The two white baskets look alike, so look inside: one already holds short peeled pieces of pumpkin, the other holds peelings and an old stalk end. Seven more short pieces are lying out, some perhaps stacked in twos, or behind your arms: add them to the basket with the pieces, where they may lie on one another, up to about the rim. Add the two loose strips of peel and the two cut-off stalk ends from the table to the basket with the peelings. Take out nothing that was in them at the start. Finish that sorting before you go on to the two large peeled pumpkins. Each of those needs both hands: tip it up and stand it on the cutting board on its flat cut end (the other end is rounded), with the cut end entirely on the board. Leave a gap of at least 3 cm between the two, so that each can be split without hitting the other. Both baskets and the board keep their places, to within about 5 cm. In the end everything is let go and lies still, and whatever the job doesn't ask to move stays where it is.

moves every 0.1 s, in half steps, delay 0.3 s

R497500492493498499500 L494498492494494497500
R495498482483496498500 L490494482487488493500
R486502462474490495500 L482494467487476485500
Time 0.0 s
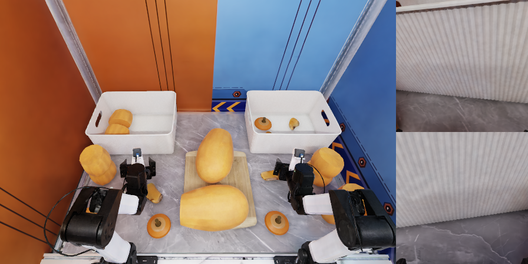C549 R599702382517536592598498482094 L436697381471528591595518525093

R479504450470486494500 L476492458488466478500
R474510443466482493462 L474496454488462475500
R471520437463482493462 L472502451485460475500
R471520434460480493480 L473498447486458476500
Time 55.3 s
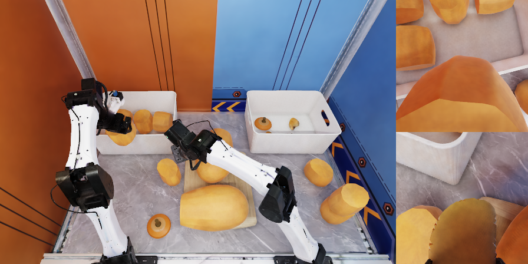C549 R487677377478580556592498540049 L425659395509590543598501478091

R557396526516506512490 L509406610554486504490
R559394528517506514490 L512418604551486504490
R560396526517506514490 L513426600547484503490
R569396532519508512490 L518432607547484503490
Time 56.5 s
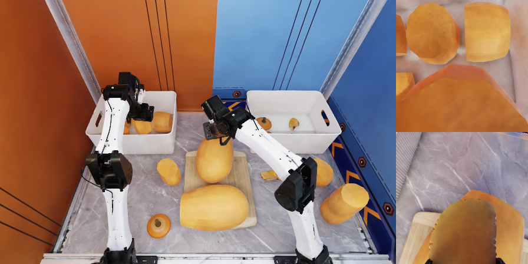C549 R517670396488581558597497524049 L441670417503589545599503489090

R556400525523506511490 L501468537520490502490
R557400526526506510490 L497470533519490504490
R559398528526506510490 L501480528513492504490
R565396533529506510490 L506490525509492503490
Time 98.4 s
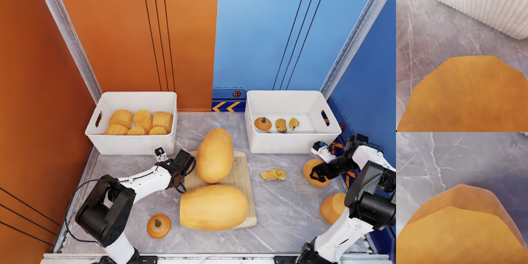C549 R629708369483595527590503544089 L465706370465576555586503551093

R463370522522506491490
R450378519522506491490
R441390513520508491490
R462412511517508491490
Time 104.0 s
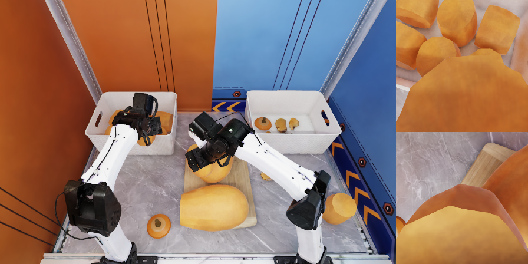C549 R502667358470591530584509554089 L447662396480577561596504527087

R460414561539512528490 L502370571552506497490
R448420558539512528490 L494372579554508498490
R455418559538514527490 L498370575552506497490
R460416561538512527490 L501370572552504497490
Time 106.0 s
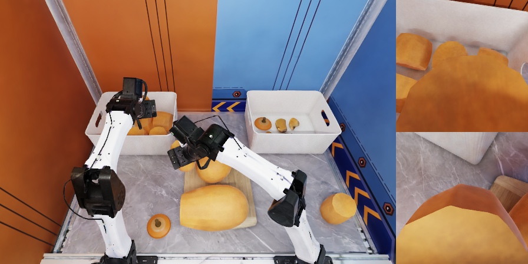C549 R486667364466584543585508552089 L442652415486567573598500518087

R428528539516506512490 L483498591521514504490
R432522540519506515490 L485480592527514503490
R438518540519506515490 L483462597533516503490
R431520545522508515490 L479454607537518504490
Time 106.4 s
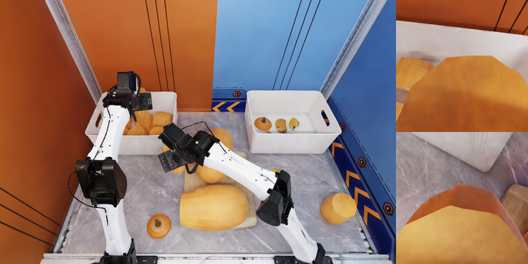C549 R477676365467583544585506552089 L436654426488565575599501514087

R436542542517506511490 L475472606534516505490
R450560533513506507490 L475490600530516503490
R467560527509504503490 L477498591527514503490
R477554525509504503490 L488520574518512501490
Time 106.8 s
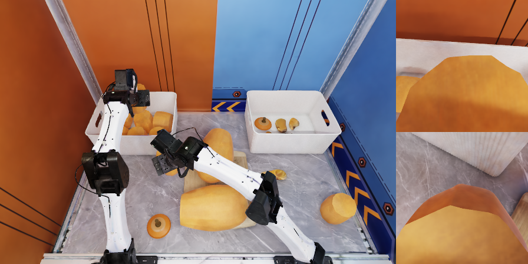C549 R470684367468583546586505551089 L433656436492562578600502509087

R481554526509504503490 L496534554511508500490
R482552525509504503490 L504536539507506498490
R487548520506504500490 L505538535506506497490
R489544517506504500490 L505540532506506497490
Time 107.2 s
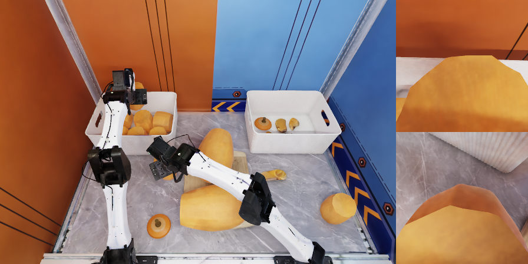C549 R467695368470584545586503551089 L428663446493561579600504506087

R489530517506504500490 L505522530508504497490
R493522513506502500490 L505520521506504497490
R496518510504502498490 L505522515503504497490
R499514507 L505528510500504497490
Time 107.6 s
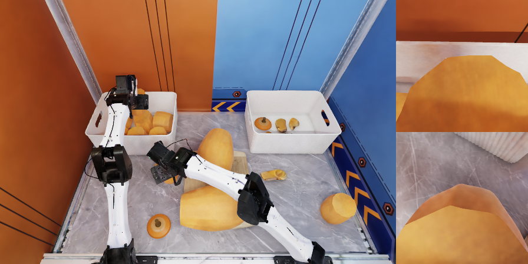C549 R468702368473586543586501551089 L428673447494565575600504504087

R499512507503502500490 L505528513
R499514507 L505530513500504497490
R497510506503500500490 L505528513500502497490
R496512507 L505526513500502497490
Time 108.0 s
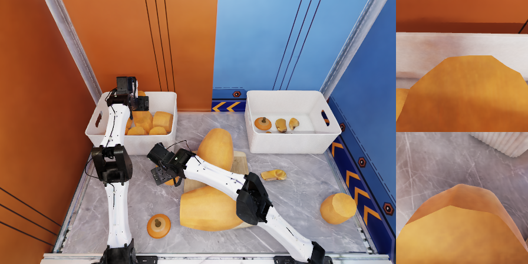C549 R468705367475587542586500551089 L428675446495568573600504504087

R497516506501500499490 L503524514501502496490
R497518506 L503520514503502497490
R500520506 L503516517503502497490
R497518506 L503512517
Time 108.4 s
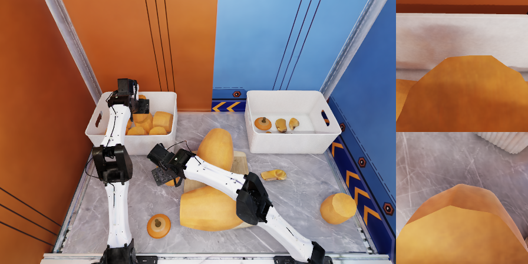C549 R469705367476588542586500551089 L428680445495572569600503504087

R496514507503500500514 L503508520506502497514
R495508509504500501506 L502502521508502497508
R490504510506500503505 L504498523510502498507
R500514506 L502522513
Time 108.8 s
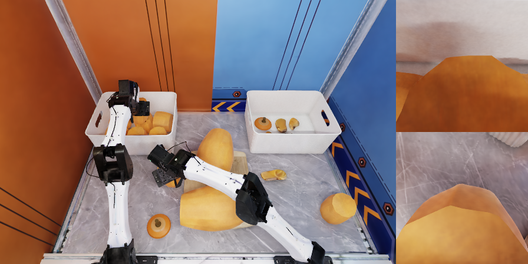C549 R470707366477589540586499551089 L428683444495574567600503504087

R508522500498500493500 L501546499491500497500
R511524497497500492500 L503550494489500498500
R511524497497500492500 L501550493487500496500
R511524497497500492500 L501540493489500498500
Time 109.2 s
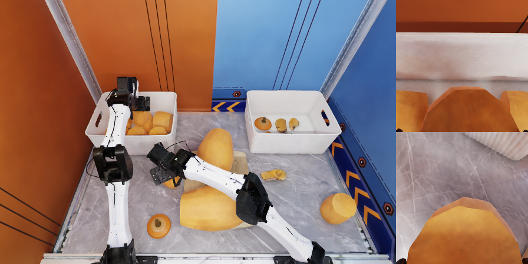C549 R467705368473586543586501551093 L429676447496568574600503503093

R511524497497500492500 L500530494491500497500
R510524495497500492500 L500530494493500499500
R508522497497500494500 L500528494493500499500
R506520497 L500524497493500499500
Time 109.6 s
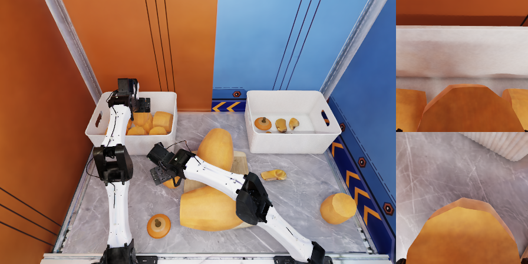C549 R468705368474586543586501551093 L429678447496569573600503503093

R503520497 L500506500
R501516499
R501512499 L500490500
R501510499 L499488501
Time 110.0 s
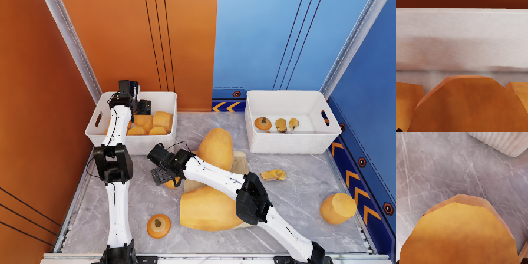C549 R468706368475587543586499550093 L429683446497572570600502503093

R500504500 L500488500
R496500502 L500490503
R496496502 L501494501
R496496502 L501494501
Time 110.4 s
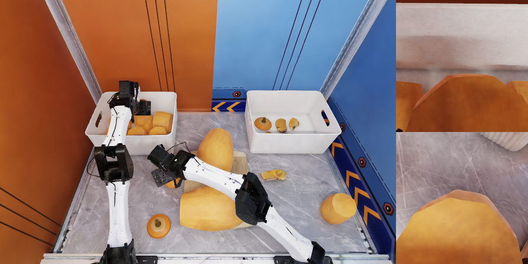C549 R469708367477588542586499550093 L429683446497572569600502503093

R496496502
R497496500
R497496500
hold
